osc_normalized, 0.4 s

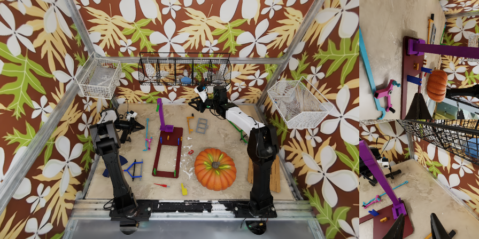R 525 -7 244, 44 83 -34, 86 -49 -10, 35. L 439 300 105, 16 -88 -44, 4 -44 90, 0. Camera -118 66 881, 63 0 -78, 0 -100 0

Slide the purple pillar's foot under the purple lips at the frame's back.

[0.000, -0.007, 0.007, -0.006, 0.004, -0.015, 0.22, 0.065, -0.091, -0.059, 0.061, -0.393, -0.210, 1.00]
